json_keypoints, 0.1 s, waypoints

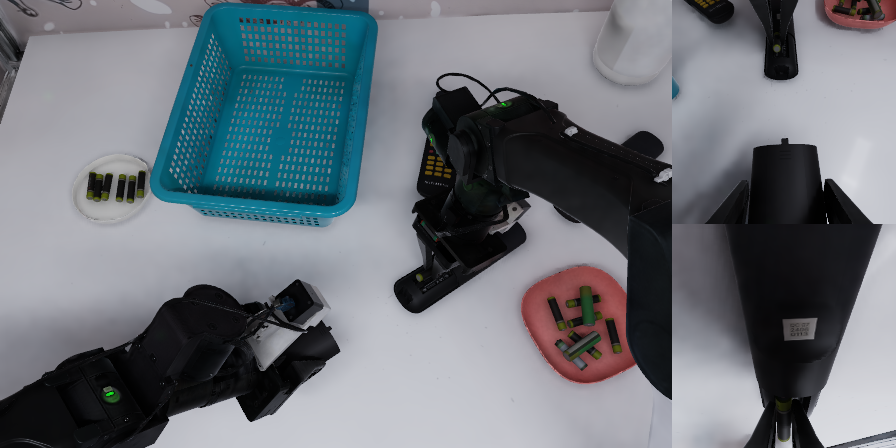R 319 -109 36, -16 23 -96, -82 -57 1, 9. L 199 52 78, 41 -62 -67, -83 -56 1, 50. Camera 10 -15 724, 47 4 -88, 3 -100 -3
{"right": {"points": [338.6, -136.3, 151.0, 330.9, -100.9, 35.6, 306.8, -117.6, 35.8]}, "left": {"points": [149.6, 126.1, 158.4, 169.7, 32.5, 77.9, 227.6, 71.7, 77.2]}}

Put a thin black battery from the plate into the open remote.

{"right": {"points": [337.5, -135.7, 151.2, 335.1, -96.8, 35.8, 301.1, -120.5, 36.0]}, "left": {"points": [149.9, 124.8, 158.6, 171.3, 32.7, 77.2, 227.1, 71.0, 76.8]}}
